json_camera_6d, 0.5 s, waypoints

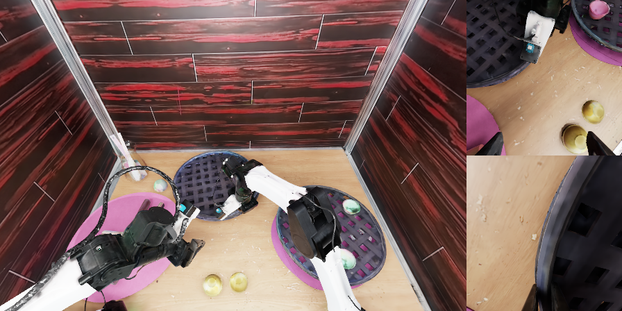R 30 199 845, -5 62 78, -56 -67 49, 14. L -117 227 619, 50 12 86, 76 41 -50, 76. Camera 796, -3 -70 -71
{"right": {"position": [0.030, 0.199, 0.845], "rotation": [-0.828, 0.414, -0.378, -0.558, -0.668, 0.491], "gripper": 0.014}, "left": {"position": [-0.117, 0.227, 0.619], "rotation": [0.412, -0.904, -0.113, 0.765, 0.411, -0.497], "gripper": 0.076}}

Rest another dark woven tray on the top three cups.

{"right": {"position": [0.032, 0.176, 0.817], "rotation": [-0.828, 0.418, -0.374, -0.559, -0.667, 0.492], "gripper": 0.000}, "left": {"position": [-0.117, 0.227, 0.620], "rotation": [0.412, -0.904, -0.112, 0.765, 0.410, -0.497], "gripper": 0.076}}
